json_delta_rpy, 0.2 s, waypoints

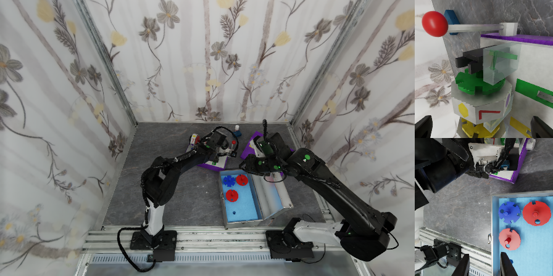R 215 -86 295, 36 49 -80, 5 -86 -50, 31. L 432 9 136, 65 -23 -72, -68 23 -69, 96. Camera -127 73 901, 63 -1 -77, -1 -100 1

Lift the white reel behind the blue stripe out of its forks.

{"right": {"rotation": {"roll": 0.0, "pitch": -0.1, "yaw": 0.0}, "grip": 0.33}, "left": {"position": {"x": 15.9, "y": 38.1, "z": 56.6}, "rotation": {"roll": -2.1, "pitch": -1.5, "yaw": -1.2}, "grip": 1.00}}
